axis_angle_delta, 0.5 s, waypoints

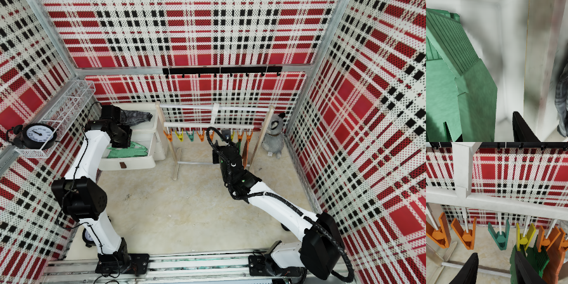R 385 -96 316, 98 12 -16, 12 -99 0, 41. L 467 352 238, 53 9 -84, 85 -4 53, 32. Camera -122 -62 885, 67 1 -75, 1 -100 0

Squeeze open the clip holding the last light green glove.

right position: 0.0 0.0 0.0; gripper: 4.2
left position: -0.1 0.0 0.3; rotation: -0.05 0.50 0.86 0.5; gripper: 3.2
